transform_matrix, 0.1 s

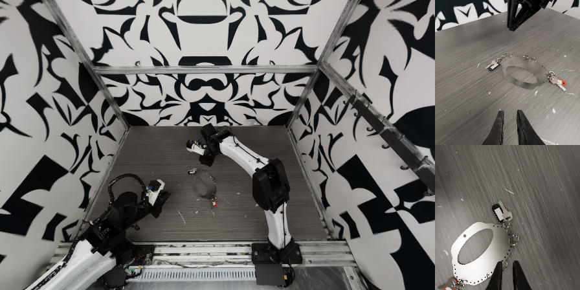R 382 9 128, 14 41 -90, 94 -35 -1, 13. L 207 158 136, 69 -55 -47, -62 -78 0, 17. Camera -54 -53 802, 63 -1 -78, -1 -100 1
right matrix: 0.322 0.936 0.145 0.382 0.843 -0.353 0.405 0.009 0.430 -0.008 -0.903 0.128; gripper: 0.013
left matrix: 0.368 -0.621 0.692 0.207 -0.289 -0.784 -0.549 0.158 0.884 0.002 -0.468 0.136; gripper: 0.017

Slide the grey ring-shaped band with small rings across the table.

right matrix: 0.325 0.936 0.137 0.382 0.847 -0.352 0.398 0.009 0.421 -0.014 -0.907 0.124; gripper: 0.014
left matrix: 0.369 -0.621 0.692 0.208 -0.290 -0.784 -0.549 0.158 0.883 0.002 -0.469 0.136
